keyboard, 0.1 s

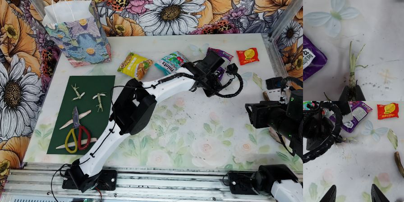R 315 542 246, -9 67 74, 99 0 12, 46. L 246 663 392, 61 77 18, 29 -1 -96, 10. Camera 702, -6 89 45, 100 6 0

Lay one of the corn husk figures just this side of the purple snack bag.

R> x1 L> f2 x2
